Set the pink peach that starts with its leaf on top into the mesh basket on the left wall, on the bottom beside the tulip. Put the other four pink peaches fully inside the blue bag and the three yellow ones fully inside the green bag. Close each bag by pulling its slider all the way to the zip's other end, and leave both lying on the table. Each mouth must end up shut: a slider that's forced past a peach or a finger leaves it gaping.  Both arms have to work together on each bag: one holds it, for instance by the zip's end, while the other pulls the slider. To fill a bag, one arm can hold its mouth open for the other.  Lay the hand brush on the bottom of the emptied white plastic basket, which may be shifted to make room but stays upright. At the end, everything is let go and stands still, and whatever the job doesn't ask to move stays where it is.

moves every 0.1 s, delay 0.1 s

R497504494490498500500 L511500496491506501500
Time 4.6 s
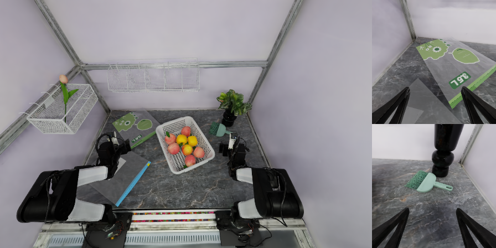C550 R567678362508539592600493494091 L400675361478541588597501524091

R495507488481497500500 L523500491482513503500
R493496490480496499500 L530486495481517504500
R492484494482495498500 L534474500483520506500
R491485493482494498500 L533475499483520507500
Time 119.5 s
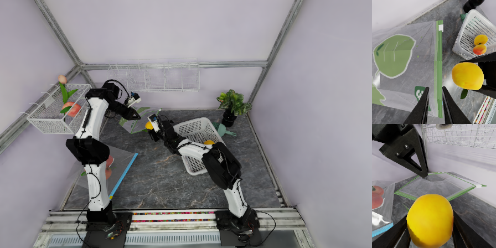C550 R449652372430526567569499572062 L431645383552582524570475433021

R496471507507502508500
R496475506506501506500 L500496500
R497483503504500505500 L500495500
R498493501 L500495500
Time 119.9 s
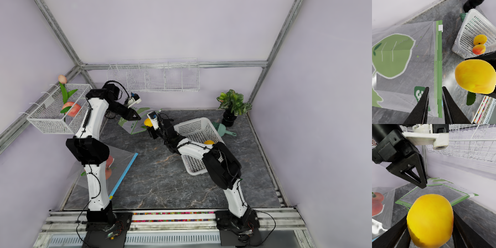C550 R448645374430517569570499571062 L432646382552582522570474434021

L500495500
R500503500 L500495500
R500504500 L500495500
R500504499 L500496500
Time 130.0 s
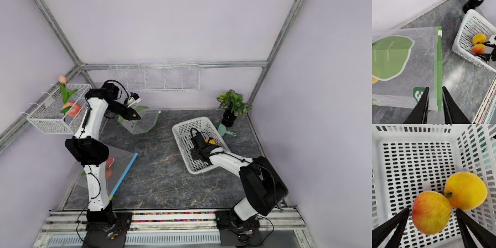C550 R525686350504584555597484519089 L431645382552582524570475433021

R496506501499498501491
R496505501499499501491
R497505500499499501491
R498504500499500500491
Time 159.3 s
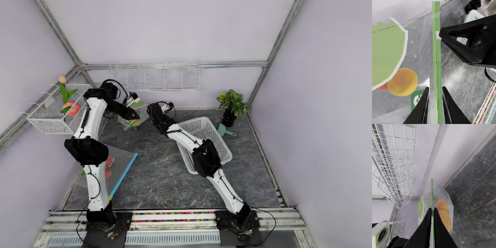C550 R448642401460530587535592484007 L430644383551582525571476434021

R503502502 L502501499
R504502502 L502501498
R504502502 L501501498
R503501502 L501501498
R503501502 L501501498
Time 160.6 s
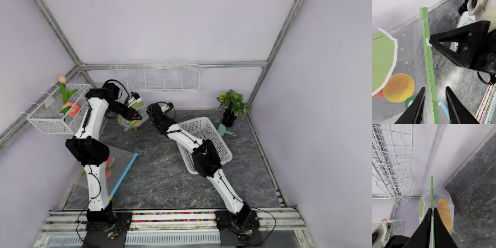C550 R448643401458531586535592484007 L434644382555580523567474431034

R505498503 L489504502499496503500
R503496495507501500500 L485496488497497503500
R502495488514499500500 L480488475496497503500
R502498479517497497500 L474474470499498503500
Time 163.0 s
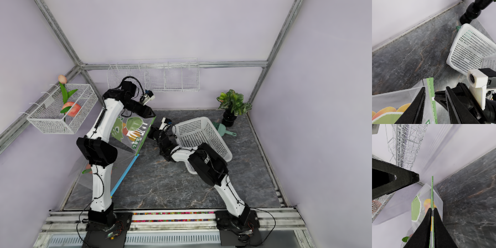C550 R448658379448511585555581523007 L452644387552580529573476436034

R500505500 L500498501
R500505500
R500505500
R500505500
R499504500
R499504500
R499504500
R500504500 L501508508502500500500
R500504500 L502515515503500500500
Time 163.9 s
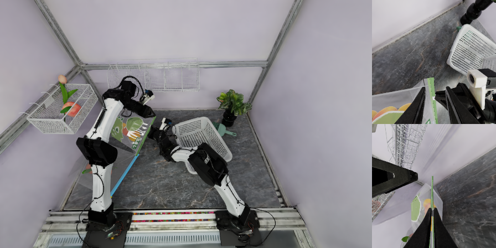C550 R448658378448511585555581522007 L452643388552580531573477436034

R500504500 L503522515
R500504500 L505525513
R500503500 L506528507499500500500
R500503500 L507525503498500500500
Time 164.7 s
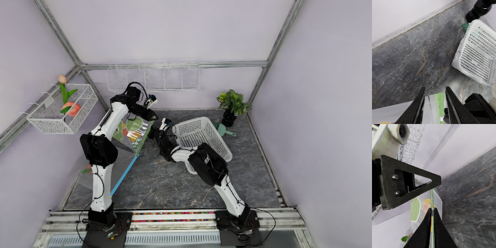C550 R448658378448512585555580522007 L453655392552580530573477436033

L503498496500500500491
L503496496500501500491
L502493496501501500491
L500493497501500500491
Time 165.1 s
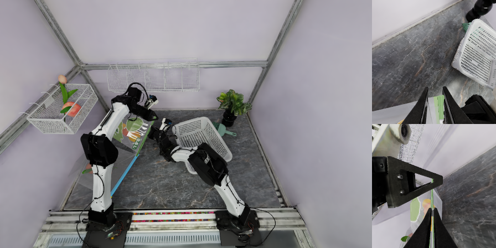C550 R448659378449513585555580522007 L454656392552580530573476436023

L500493497501500501491
L500493497501501501495
L500493497502501501495
L500494497502501501495
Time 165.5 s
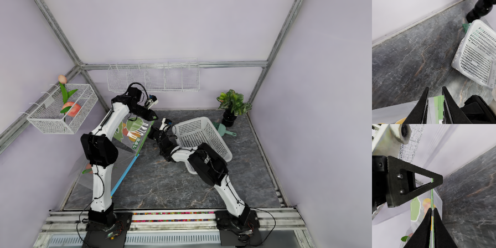C550 R448659378448512585555581522007 L454655392552580530574476437022

L500495497501501501506
R500502500 L501497498
R500504500 L502499498
R501504500 L502499498
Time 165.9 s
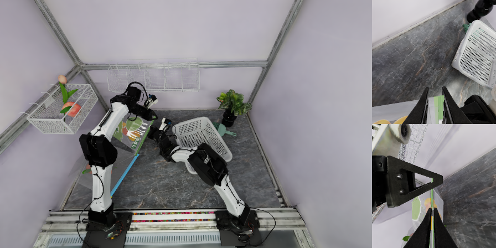C550 R447658378448511585554581523007 L454654391551580531574477437022

R501504500 L502499499
R501504500 L502499499
R501504501
R501505501
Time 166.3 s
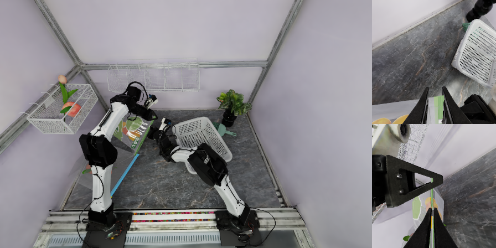C550 R447657378448510585554581523007 L454654391550581531574478436022

R501505501
R501505501
R501505501
R501505501 L501502501
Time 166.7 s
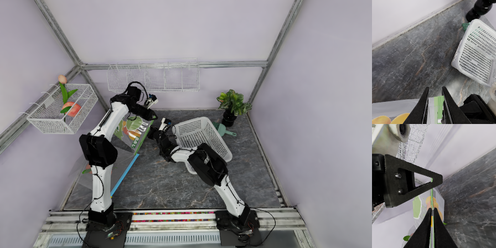C550 R447657378447510584553581524007 L454654391550581531574478436021

R501505501 L501502501
R501505501 L501502501
R501505501 L501502501
R501505501 L501502501
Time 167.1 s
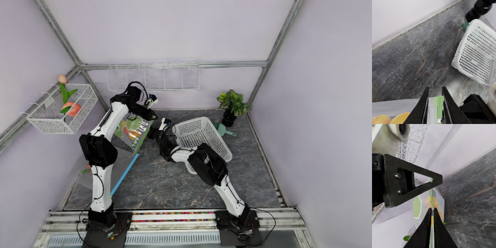C550 R447657378448510584554581523007 L454654391550581531574478436021

R501504501 L501502501
R501504501
R501503501
R501502500
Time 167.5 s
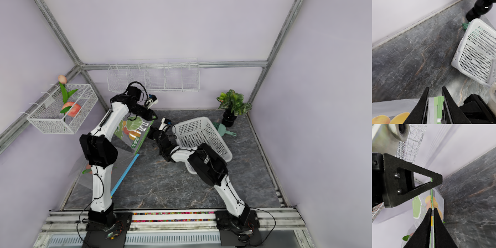C550 R447658378448512584555581523007 L454654391550581530574478436021

R501502501
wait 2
R498509495499501500500 L502500503502500497500
R495516491498502500500 L503501506503501496500
R488524481493502502500 L504504508503501495500
R483529473489502504500 L504505510503500495500
R477533465485501506500 L504509512503500494500
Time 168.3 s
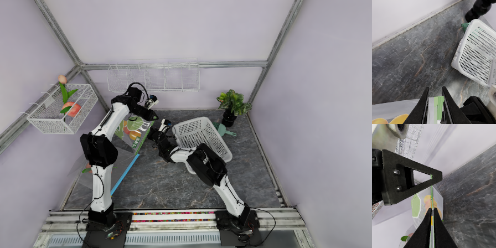C550 R446661376450514586555581519007 L455656392552580530573477435021

R474534462483500507500 L504512514503500494500
R473531461482500508500 L505515518504499494500
R471527460481499509500 L506515520505499494500
R469518461481499510500 L505515523506499494500
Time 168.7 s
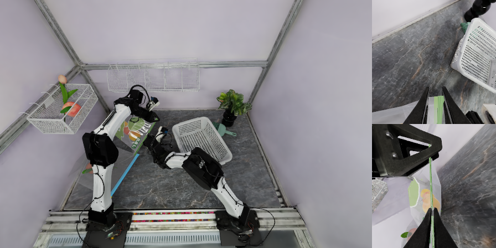C550 R441670368453524585554584506007 L457661392556579527571472436021

R467510461481499512500 L505515526507499494500
R466505462484499513500 L506520529507499494500
R465501463486499515500 L507524530507500494500
R465500465490498515500 L506525530507500494500
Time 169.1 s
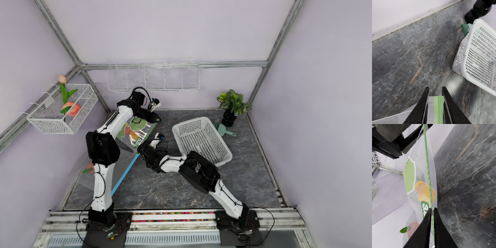C550 R436677360456537582554584491007 L459666395558577527571470436021

R465496469494497516500 L505521530508500494500
R465490472497496516500 L503516529509500494500
R467483477499496516500 L501511527509500495500
R470480481500496516500 L501509526509500495500
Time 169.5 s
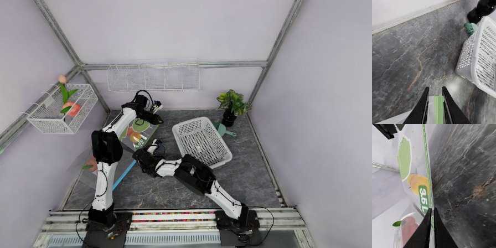C550 R432684355456542580553583485007 L460672398559576527570468437021

R474481485500496514500 L501511524508500495500
R476482487501496514500 L501513523508500496500
R477483488501496513500 L501514522507501496500
R478485488501496513500 L501516521506501496500
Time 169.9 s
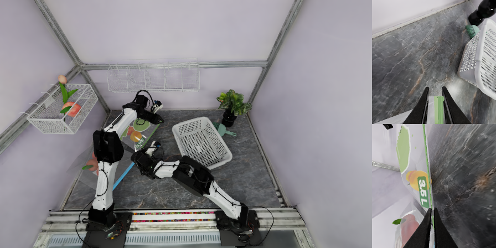C550 R430686353456542579553584485007 L461672400560575529571468437021

R478486488501497513500 L501518520505501496500
R479485489501497513500 L500518517505501496500
R479481489501497513500 L499515515504500497500
R481479490502497512500 L498514513504500497500
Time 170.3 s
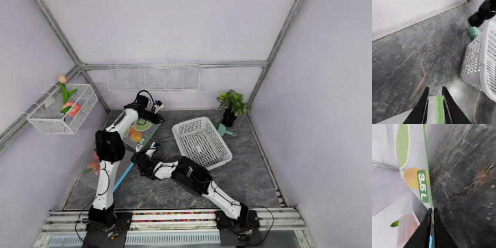C550 R429688353455542579552584485007 L461674402561574530570468436022

R481479490502497512500 L498513512504500497500
R481478491502497512500 L498513512504500497500
R481478491502497512500 L498513511503500498500
R482478492502497512500 L498513511503500498500
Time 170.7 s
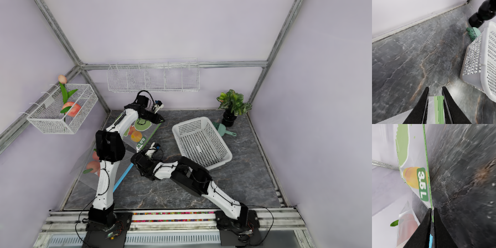C550 R429689352455542578552584484007 L462674403561573530570468436022

R484477494502497511500 L497512510503500498500
R486478496502497510500 L497510508
R488480497503498508500 L497507505
R490482497503498506500 L497504503
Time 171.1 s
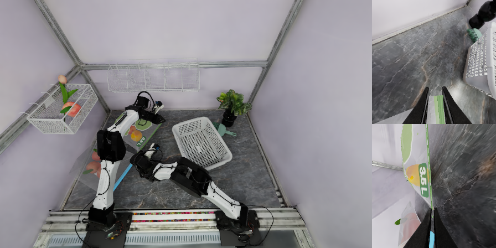C550 R427687351452540578547587484007 L462677405563571532569468435022

R491484498503498504500 L498502501
R494488498502498502500
R496491498
R497494498
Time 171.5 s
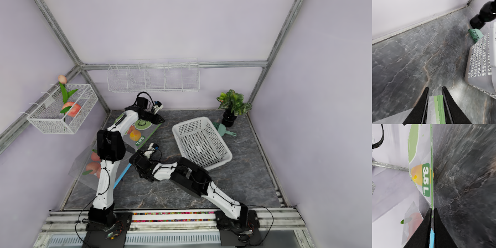C550 R426685351451537579544589485007 L461678405563571532569468435022

R497494498
R497494498
R498494499
R498495499
R498495499 L501498500
R498495499
R498495499
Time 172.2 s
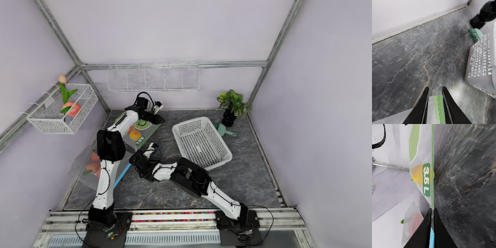C550 R426684351451537579544589486007 L461678405563571532569468435022

R499496499 L499498500
R499496499 L499498501
R499497499 L499498501
R499497499 L499498501
R499497499 L499498501
R499497499 L499498501
R499497499 L499498501
R499498499 L499498501
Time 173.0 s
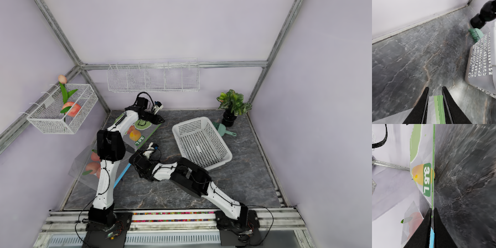C550 R425684351450537579544589486007 L461678405563571532569468435022

R500498499 L500498501
L500498501
L500498501
hold
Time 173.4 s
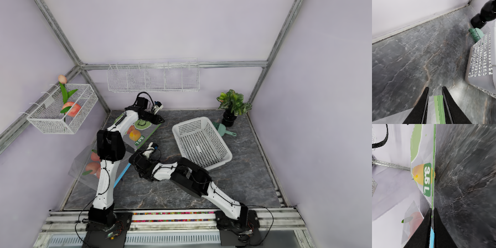C550 R425683351450536578544589487007 L461678405562571532569468435022

hold
hold
hold
R501502500500500500524 L500508503503500499500
R501502500500500500524 L499518505504500499500
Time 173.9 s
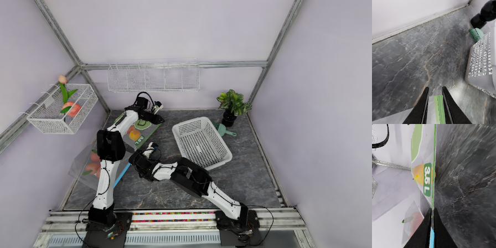C550 R424683350448536577544589487016 L461677406563571533569469435022

R504503503500502500514 L498532497501500500500
R514508516500507498500 L497542486495501501500
R528507509499509495500 L497536483493501501517
R537501496499509494500 L496530481490500500517
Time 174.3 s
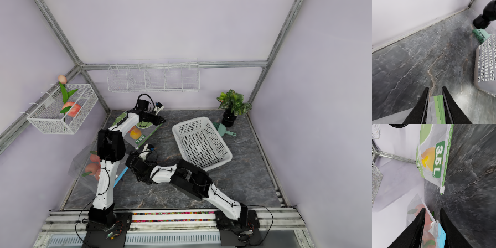C550 R421680346443535575542590490030 L461683408563568538569475432028

R541488482498507492500 L495523483489500500511
R537474476498505493500 L495517486491499501500
R528457478498502495500 L496503486489499501500
R526451483497501495500 L497491485486499502500
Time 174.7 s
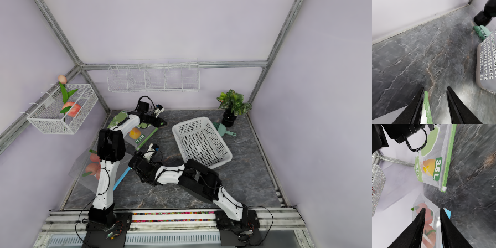C550 R430668339445536575544589489030 L462685407563568536568473432038

R537466492497496487500 L495474491489497502500
R548484497498491479500 L493462496493495502500
R565511503499485466500 L481460487491489502500
R578529512501482458500 L469458479489484503500
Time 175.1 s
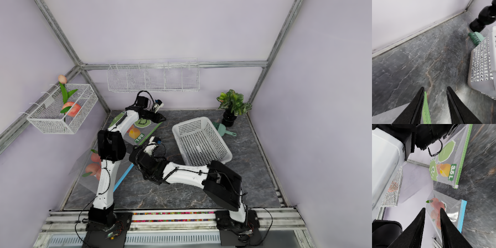C550 R441648337441537572549587495030 L461674409563568538569473433038

R584537514502478453500 L455451470487478503500
R584538511503475451500 L446436467489475502500
R581533508503472451506 L444426469493473501500
R581531506503471451506 L447425472495474499500
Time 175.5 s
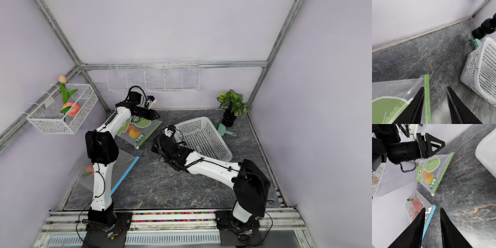C550 R466649345447554565578562512032 L449657403554571544581470450038

R580529507503471452500 L464453477494481499500
R579527507503470454500 L479481481492488500500
R575524508504470458500 L491502484491493501500
R571517510505469462500 L495507486491495501500
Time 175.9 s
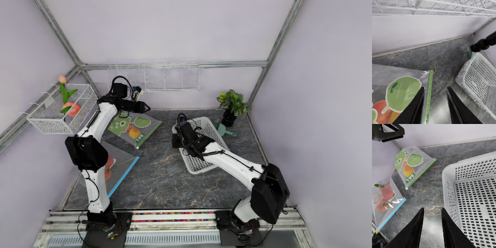C550 R492651352458569559590525535035 L441644401549570552587469461038

R569513510506470469500 L496505487493496501500
R567512510506470475500 L496505487493497501500
R568516508505472481500 L497503489495497501500
R569522506503473484500 L498497492497498501500
